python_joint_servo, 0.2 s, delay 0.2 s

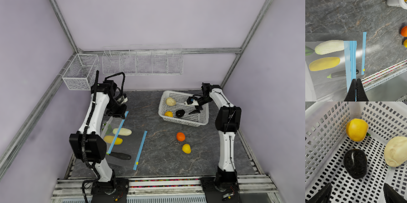R joints -2 140 127 -78 -41 -110, 474 -204 96, 1 67 -74, 95 23 22, 83. L joints -3 100 106 -93 17 11, 313 238 236, 2 -29 -96, -25 -93 27, 3. Camera -116 78 886, 64 -2 -77, -2 -100 0
right.servo_j([-0.030, 2.444, 2.216, -1.364, -0.724, -1.922])
right.gripper.move(0.083)
left.servo_j([-0.056, 1.751, 1.857, -1.624, 0.292, 0.186])
left.gripper.move(0.003)

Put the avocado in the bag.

right.servo_j([0.005, 2.436, 2.112, -1.241, -0.724, -1.881])
right.gripper.move(0.084)
left.servo_j([-0.043, 1.757, 1.857, -1.623, 0.290, 0.201])
left.gripper.move(0.000)
